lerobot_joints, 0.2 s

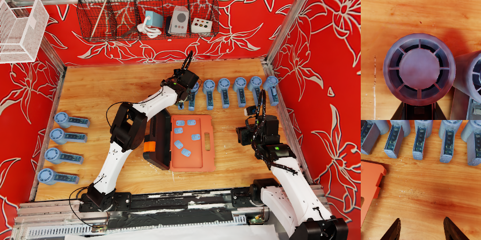R joints 4 48 26 -23 -5 -4, 261 -272 106, 70 13 -71, 18 -98 0, 54. L joints -39 139 116 -40 -23 -38, 485 -5 44, 57 3 -82, 9 -100 3, 30. Camera -103 5 888, 47 -1 -88, -3 -100 0
{"right_j1.pos": 4.0, "right_j2.pos": 48.0, "right_j3.pos": 26.2, "right_j4.pos": -23.5, "right_j5.pos": -5.1, "right_j6.pos": -4.3, "right_grip.pos": 57, "left_j1.pos": -38.9, "left_j2.pos": 139.0, "left_j3.pos": 115.6, "left_j4.pos": -39.7, "left_j5.pos": -22.5, "left_j6.pos": -38.4, "left_grip.pos": 31}

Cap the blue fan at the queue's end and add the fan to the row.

{"right_j1.pos": 4.0, "right_j2.pos": 48.0, "right_j3.pos": 26.2, "right_j4.pos": -23.5, "right_j5.pos": -5.1, "right_j6.pos": -4.3, "right_grip.pos": 57, "left_j1.pos": -38.9, "left_j2.pos": 140.4, "left_j3.pos": 116.1, "left_j4.pos": -39.7, "left_j5.pos": -22.6, "left_j6.pos": -38.4, "left_grip.pos": 0}
